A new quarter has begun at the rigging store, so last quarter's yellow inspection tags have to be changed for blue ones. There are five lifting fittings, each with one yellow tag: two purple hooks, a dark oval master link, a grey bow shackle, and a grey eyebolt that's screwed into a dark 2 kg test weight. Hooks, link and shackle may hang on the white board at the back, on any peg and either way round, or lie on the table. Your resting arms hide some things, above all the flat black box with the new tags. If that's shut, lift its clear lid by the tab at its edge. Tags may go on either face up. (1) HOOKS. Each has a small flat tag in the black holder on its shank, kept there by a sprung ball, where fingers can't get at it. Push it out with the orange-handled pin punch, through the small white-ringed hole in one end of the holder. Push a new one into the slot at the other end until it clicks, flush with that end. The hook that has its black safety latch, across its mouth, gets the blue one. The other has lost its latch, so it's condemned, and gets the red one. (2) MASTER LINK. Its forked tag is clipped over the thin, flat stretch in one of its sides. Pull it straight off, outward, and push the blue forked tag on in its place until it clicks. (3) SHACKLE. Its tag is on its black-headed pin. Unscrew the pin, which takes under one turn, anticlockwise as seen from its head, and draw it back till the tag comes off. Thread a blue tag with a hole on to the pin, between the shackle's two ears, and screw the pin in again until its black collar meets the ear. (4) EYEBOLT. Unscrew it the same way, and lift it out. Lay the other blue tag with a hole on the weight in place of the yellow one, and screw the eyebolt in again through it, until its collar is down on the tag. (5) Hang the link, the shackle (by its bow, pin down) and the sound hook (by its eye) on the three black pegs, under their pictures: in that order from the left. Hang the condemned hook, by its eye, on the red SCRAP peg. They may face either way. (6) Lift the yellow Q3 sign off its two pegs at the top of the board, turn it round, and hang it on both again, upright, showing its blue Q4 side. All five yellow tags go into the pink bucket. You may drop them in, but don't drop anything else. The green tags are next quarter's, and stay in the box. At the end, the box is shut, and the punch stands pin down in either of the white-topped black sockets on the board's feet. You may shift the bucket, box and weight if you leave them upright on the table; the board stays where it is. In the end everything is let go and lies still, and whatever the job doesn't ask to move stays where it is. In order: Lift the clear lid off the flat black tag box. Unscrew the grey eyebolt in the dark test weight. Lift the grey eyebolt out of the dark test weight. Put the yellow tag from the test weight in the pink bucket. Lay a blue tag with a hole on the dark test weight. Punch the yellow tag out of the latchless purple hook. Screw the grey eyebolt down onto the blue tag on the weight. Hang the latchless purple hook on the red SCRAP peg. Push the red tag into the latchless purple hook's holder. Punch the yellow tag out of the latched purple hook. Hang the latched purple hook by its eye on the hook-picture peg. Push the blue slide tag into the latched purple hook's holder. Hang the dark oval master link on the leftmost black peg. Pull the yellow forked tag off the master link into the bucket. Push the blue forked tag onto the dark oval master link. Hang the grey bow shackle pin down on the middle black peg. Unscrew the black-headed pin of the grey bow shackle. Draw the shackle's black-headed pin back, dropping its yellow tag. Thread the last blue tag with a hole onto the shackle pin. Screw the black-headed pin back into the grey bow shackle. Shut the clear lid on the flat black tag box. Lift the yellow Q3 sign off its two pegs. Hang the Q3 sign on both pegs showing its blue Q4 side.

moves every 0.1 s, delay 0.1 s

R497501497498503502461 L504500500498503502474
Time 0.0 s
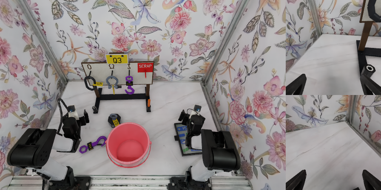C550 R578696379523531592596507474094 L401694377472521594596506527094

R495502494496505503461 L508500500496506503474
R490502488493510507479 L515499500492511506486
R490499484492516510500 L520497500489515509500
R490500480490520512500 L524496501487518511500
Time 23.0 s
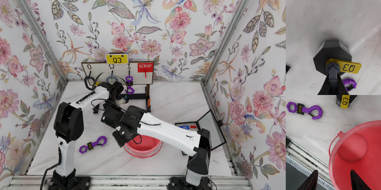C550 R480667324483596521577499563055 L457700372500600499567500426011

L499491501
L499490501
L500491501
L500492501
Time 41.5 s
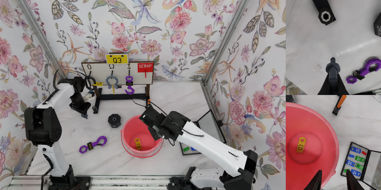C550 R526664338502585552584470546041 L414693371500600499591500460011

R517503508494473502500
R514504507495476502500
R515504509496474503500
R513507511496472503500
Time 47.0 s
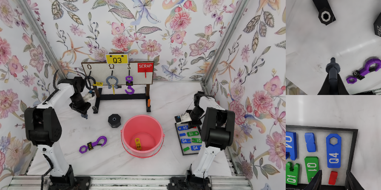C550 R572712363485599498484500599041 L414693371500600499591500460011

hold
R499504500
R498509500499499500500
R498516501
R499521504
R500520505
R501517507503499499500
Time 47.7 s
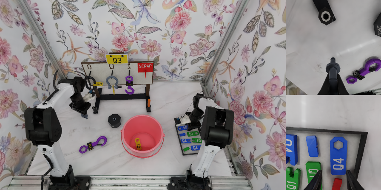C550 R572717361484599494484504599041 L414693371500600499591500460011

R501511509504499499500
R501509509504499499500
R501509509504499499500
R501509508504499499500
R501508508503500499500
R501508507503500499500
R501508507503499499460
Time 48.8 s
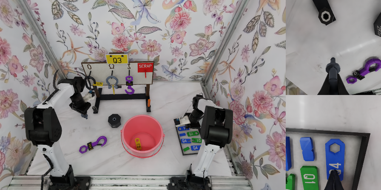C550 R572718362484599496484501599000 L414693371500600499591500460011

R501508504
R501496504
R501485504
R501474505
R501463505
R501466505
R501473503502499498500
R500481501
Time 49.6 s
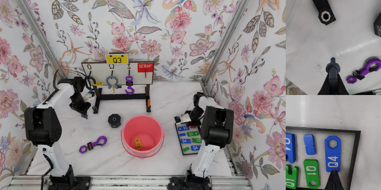C550 R572713363484599495484502599000 L414693371500600499591500460011

R501484502
R501485504503499498500
R501485505504499498500
R501486505504500499500
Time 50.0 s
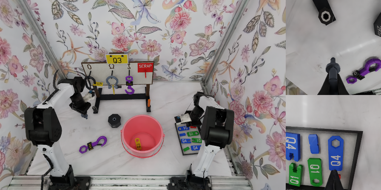C550 R572711362484599494484503599000 L414693371500600499591500460011

R500490504503500499500
R500496502
hold
hold
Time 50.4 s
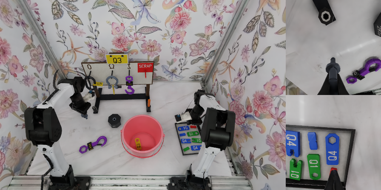C550 R572708364485599497483500599000 L414693371500600499591500460011

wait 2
R502504500500500500540
R504506500500500500540
R505508500500501500526
R506509500
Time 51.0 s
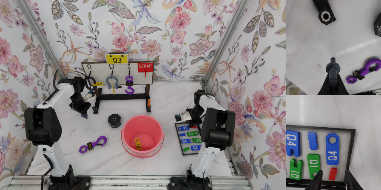C550 R572708364485599497483500599040 L414693371500600499591500460011

R505509500
R504509500
R504509499
R503509499
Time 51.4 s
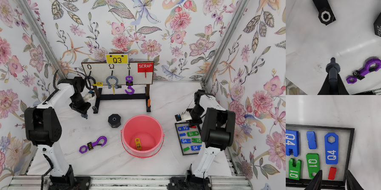C550 R573708364485599498483499599040 L414693371500600499591500460011

R503509498
R503509498
R503508498
R502506500
R501505500
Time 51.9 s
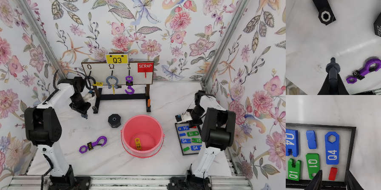C550 R574710364485599498484499599040 L414693371500600499591500460011

R500504500
R500502499
hold
hold
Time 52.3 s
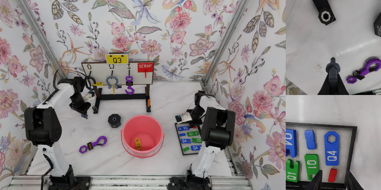C550 R574711364485599498484500599040 L414693371500600499591500460011

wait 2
R500503499
R500506498
R501508498
R501509499
R502509501
R501506502
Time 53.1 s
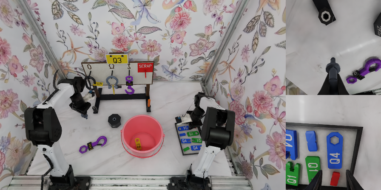C550 R574714362485599497484501599040 L414693371500600499591500460011

R501503502
R500501502
hold
hold
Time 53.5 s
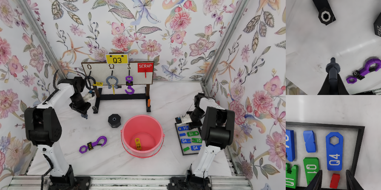C550 R574714363485599497484500599040 L414693371500600499591500460011

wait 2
R500503500
R500507499
R499511499
R500514500
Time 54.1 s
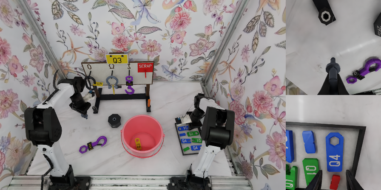C550 R574716362485599497484500599040 L414693371500600499591500460011

R500513502
R500512503
R500508503
R500507502
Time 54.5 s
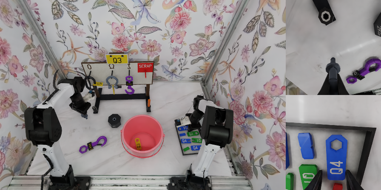C550 R574719362485599496484501599040 L414693371500600499591500460011

R500507502
R500507502
R500507502
R500507501
R500506501500499501460
R500506501500499501460
R500506500500500500474
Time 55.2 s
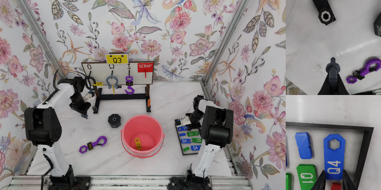C550 R574719363485599498483500599027 L414693371500600499591500460011

R500506500500500500474
R500506500499500500474
R500494500
R500482500
R500470500
R500459500
R500464501
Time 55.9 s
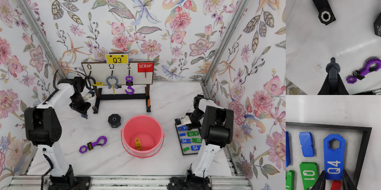C550 R574716363485599496483501599027 L414693371500600499591500460011

R500472498
R499479497
R500483498
R500483501
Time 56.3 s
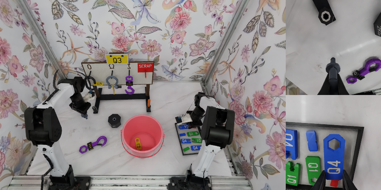C550 R574713362484599494483503599027 L414693371500600499591500460011

R500483502503500500490
R501485503503500500490
R500489502
R500495501
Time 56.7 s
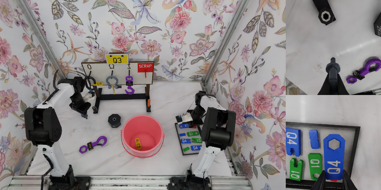C550 R574709363485599497483500599027 L414693371500600499591500460011

hold
hold
hold
hold
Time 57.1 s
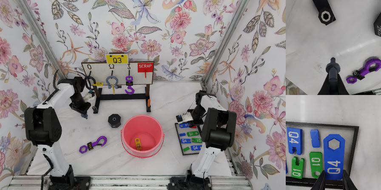C550 R574708363484599497483500599027 L414693371500600499591500460011

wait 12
R489499505500501499490
R479497510500503499490
R467494513500505500490
R458494513499507502490
R455494510497510503490
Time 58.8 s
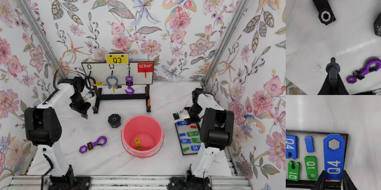C550 R566706367485599500484497599027 L414693371500600499591500460011

R469498504496509503490
R468497502495510503490
R465496501495510504490
R458494503495510505490
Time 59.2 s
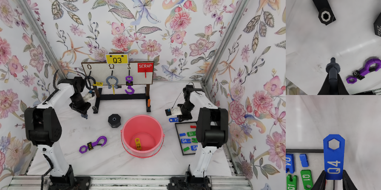C550 R556704370482598501490498599027 L414693371500600499591500460011

R465496501496508504490
R465495501496509504490
R464494502495510503490
R458492505496510503490
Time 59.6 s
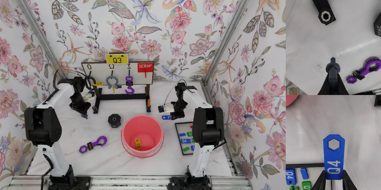C550 R545701373479598501496498600027 L414693371500600499591500460011

R466495502496508502490
R467495501497509502490
R467493503497510501490
R461490508499511500490
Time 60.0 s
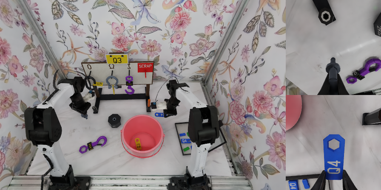C550 R534697375477597502501498600027 L414693371500600499591500460011

R467493505499508500490
R469494505499509499490
R470494507500511497490
R465491512502512496490
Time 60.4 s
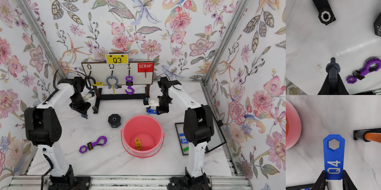C550 R523693378476597506507496600027 L414693371500600499591500460011

R472495508502510496490
R473494508503511496490
R473494510504513496490
R468491515507514495490
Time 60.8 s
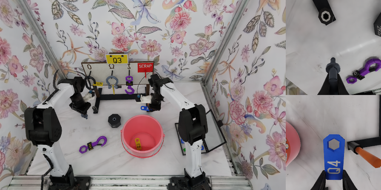C550 R512689381478597511514492599027 L414693371500600499591500460011

R474494512506511496490
R472495509506512496490
R472494510507514496490
R466492514510516497490
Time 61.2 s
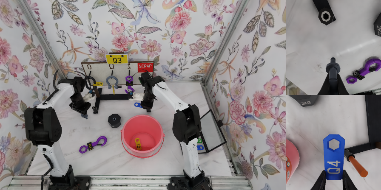C550 R502686384481596519521485597027 L414693371500600499591500460011

R473495511508513497490
R471498507507514498490
R468499506507515499490
R462499506508517500490
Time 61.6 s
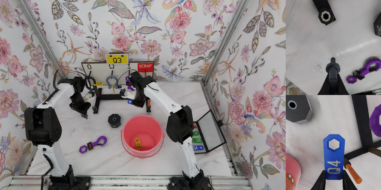C550 R491683386484595528530478593027 L414693371500600499591500460011

R459506498505515501490
R459513491501514501490
R464519488498514501490
R470525484494512501490
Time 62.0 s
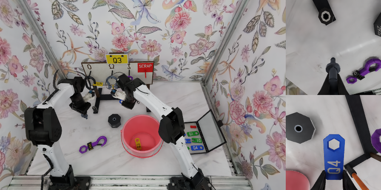C550 R477685383484594531539477589027 L414693371500600499591500460011

R476529479491510500490
R479530475489508501490
R484521483492506501490
R486520482491505501490
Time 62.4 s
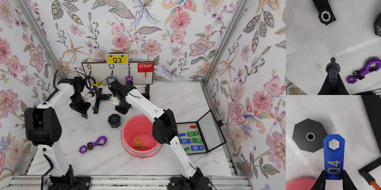C550 R471693377487597522544486589027 L414693371500600499591500460011

R488521482491504501490
R488522481490503501490
R489522481491502501490
R491520484492502500490
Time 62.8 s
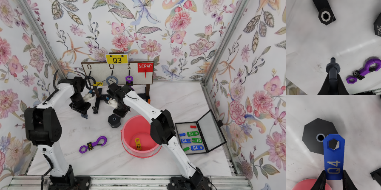C550 R468696373485598514546494589027 L414693371500600499591500460011

R494521488494502499490
R495521491496502499490
R496522492497501499490
R495521494
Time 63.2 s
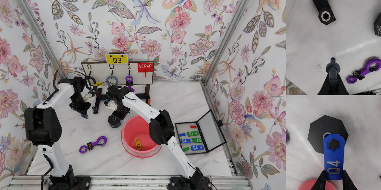C550 R469700369486599509547499588027 L414693371500600499591500460011

R493515497
R492511499
R492511500
R492508500
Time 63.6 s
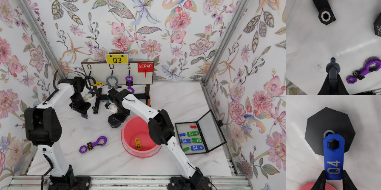C550 R469705369487599507546500589027 L414693371500600499591500460011

R492504500
R493503500
R494503499
R494503498
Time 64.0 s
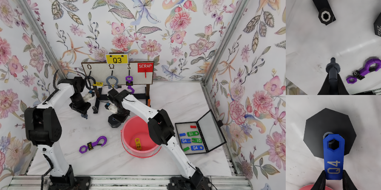C550 R468705369487599507546500589027 L414693371500600499591500460011

R494502498
R495500499
R497498501
R499497502
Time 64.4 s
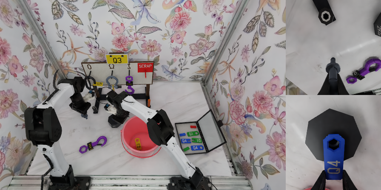C550 R467707368486599508547500588027 L414693371500600499591500460011

R501496502
R501497502
R502496501
R501496501
